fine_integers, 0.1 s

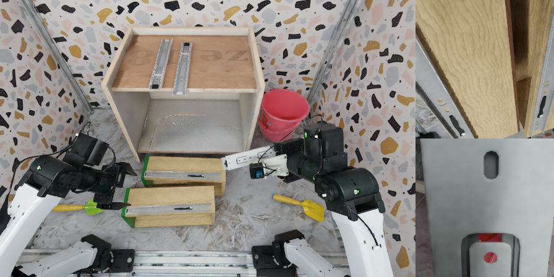R 196 -240 357, 74 27 -62, 60 17 78, 39. L 148 180 249, 23 -42 -88, 94 -13 31, 83. Camera -160 -49 878, 62 -1 -79, -2 -100 0
19566,-23992,35700,14558,19876,9954,3931,14793,18003,24922,20521,16655,-1238,8255

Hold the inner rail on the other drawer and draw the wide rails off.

23183,-21329,45878,11822,17131,13107,0,16901,15960,30286,19936,14300,742,8370
